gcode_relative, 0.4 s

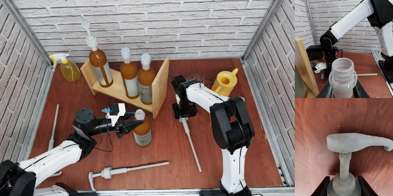R 364 -174 22, -2 0 -100, 15 -99 0, 43. L 256 22 252, 19 -98 1, -98 -19 0, 29. Camera -49 -22 892, 52 2 -86, -2 -100 -3

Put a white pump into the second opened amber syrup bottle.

T1 G91 G1 X-12.8 Y-1.2 Z49.7 A0.4 B-4.2 C0.5 S0.0
T2 G91 G1 X0.0 Y0.0 Z0.0 A0.0 B0.0 C0.0 S0.0
